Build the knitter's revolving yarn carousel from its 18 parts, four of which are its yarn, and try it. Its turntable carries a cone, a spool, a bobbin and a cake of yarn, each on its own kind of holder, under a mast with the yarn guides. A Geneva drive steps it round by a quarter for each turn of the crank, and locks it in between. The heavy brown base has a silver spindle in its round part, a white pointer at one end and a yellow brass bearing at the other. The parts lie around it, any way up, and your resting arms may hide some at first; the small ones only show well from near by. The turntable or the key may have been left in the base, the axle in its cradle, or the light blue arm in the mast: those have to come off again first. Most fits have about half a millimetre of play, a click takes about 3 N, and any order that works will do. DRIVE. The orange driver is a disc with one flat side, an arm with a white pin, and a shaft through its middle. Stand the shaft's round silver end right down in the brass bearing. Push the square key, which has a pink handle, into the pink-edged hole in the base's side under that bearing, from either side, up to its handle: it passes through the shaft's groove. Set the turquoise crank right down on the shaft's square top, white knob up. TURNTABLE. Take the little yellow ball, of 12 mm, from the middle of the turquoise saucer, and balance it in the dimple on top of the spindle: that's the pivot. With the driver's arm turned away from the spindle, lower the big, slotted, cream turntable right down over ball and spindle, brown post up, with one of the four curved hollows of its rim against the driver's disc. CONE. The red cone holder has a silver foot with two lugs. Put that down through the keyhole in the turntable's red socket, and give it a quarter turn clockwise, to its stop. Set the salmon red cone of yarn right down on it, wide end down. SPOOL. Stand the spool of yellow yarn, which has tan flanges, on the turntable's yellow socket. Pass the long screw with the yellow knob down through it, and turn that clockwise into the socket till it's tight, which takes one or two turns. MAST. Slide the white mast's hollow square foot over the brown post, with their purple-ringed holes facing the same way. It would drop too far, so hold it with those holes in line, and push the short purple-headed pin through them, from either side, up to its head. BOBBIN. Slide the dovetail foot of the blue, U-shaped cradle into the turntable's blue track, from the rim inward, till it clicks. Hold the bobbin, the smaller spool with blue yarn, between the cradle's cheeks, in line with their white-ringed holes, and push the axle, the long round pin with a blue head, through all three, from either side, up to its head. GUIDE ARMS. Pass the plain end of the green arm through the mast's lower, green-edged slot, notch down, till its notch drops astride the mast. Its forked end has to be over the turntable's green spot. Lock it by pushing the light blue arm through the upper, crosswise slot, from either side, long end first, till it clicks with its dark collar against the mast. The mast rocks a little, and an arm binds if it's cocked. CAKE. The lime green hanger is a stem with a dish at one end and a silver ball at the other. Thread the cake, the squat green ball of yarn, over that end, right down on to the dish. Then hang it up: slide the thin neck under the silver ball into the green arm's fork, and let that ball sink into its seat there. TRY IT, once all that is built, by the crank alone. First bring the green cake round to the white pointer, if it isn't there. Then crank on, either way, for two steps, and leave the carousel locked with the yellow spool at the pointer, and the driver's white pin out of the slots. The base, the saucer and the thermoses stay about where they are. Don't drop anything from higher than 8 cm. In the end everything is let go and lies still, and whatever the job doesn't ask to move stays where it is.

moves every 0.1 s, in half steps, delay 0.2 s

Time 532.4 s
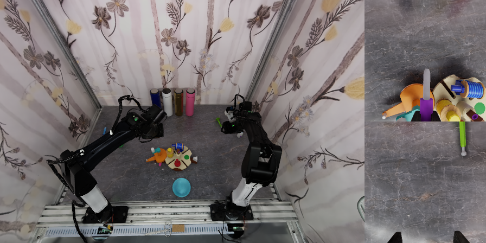C550 R562680386478590539597514522047 L467662361507588547599491504010

R558516505475534492500 L528478496524458480491
R558514507479532492500 L532484499524460480491
R562512507479532490500 L548504496524464478491
R560514503479534490500 L550518500522464476491
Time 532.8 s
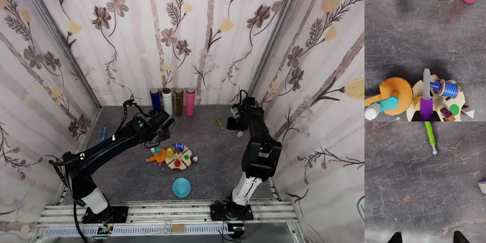C550 R571679390488593536599510505047 L475659356508584553596480518010

R560514505481534490500 L550528502522464478491
R562514507483534491500 L554530499522464474491
R564516507483532491500 L557526495525464470491
R561516509485530493500 L553522494525466470491
